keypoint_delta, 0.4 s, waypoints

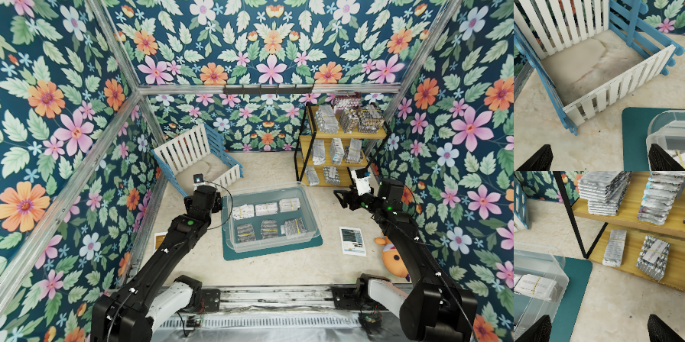R 343 686 463, -39 49 78, 91 12 39, 78. L -204 689 436, -20 56 81, 98 5 21, 79. Camera 885, 0 77 63, 100 0 0

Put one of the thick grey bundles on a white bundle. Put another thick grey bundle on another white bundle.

R458475515486554383430548447 L547474491497547459507547456
